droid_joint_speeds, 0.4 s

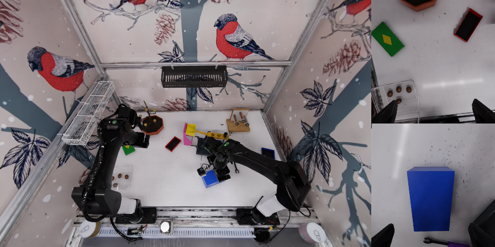R joints 43 89 67 -66 -4 -68, 193 -108 107, -2 8 -100, 94 35 1, 90. L joints -1 82 89 -82 2 5, 286 292 247, 28 -3 -96, -10 -99 0, 90. Camera -121 34 899, 64 2 -77, 1 -100 -2

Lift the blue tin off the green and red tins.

[-0.02, 0.04, -0.20, 0.35, -0.01, -0.03, 0.00, 0.00, 0.00, 0.00, 0.00, 0.00, 0.00, 0.00]
